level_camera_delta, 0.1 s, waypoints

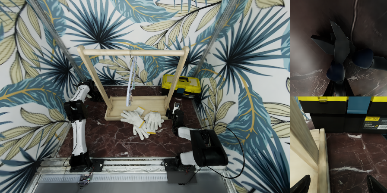R 258 715 420, 14 43 89, 99 -2 -15, 91. L -429 779 560, 16 98 12, 25 -16 95, 14. Camera 796, 1 78 62, 100 -2 0

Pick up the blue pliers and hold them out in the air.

R500500500 L489462484500500500486
